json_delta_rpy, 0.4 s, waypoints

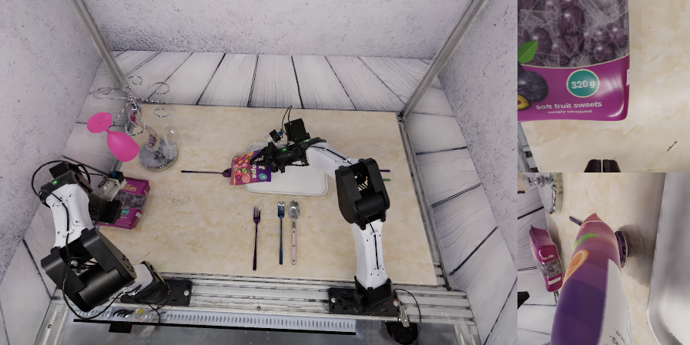R 415 32 97, -2 87 -50, -2 -50 -87, 24. L 193 443 122, 16 -3 -99, -17 -99 0, 0. Camera -114 -2 927, 51 2 -86, 5 -100 0

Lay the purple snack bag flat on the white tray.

{"right": {"position": {"x": 41.6, "y": -116.6, "z": 13.7}, "rotation": {"roll": 2.1, "pitch": -0.7, "yaw": -0.2}, "grip": 0.00}, "left": {"position": {"x": -0.2, "y": 0.2, "z": 0.0}}}
